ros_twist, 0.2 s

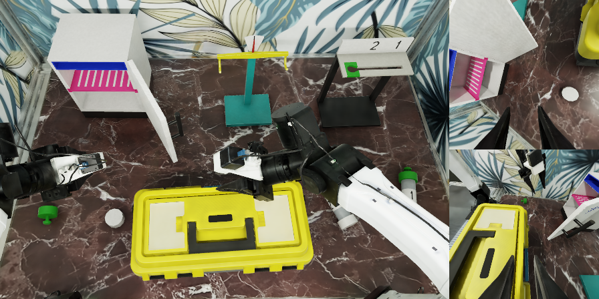R 247 -1 218, -1 86 -50, 99 6 9, 30. L 297 290 185, 54 -39 -75, -84 -24 -49, 42. Camera -3 -2 843, 45 0 -89, -1 -100 0

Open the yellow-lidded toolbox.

right_twist: {linear: {x: 0.000, y: 0.000, z: 0.000}, angular: {x: 0.00, y: 0.00, z: 0.00}}
right_gripper: {position: 0.029}
left_twist: {linear: {x: -0.117, y: -0.047, z: 0.037}, angular: {x: -0.26, y: 0.62, z: -0.18}}
left_gripper: {position: 0.042}
